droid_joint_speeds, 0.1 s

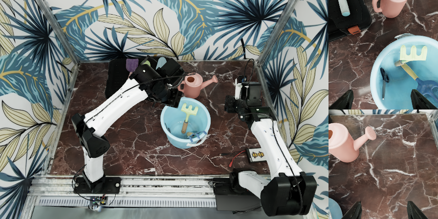R joints 3 64 53 -34 2 1, 326 -296 201, 69 -1 -72, 0 -100 1, 60. L joints -51 110 123 -81 -7 -30, 293 -6 263, 32 -19 -93, -33 -94 8, 78. Camera -141 -10 940, 50 2 -87, 1 -100 -2

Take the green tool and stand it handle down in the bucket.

[0.00, 0.00, 0.00, 0.00, 0.00, 0.00, 0.36, 0.64, -1.07, -1.42, 0.84, 0.14, 0.75, 0.29]
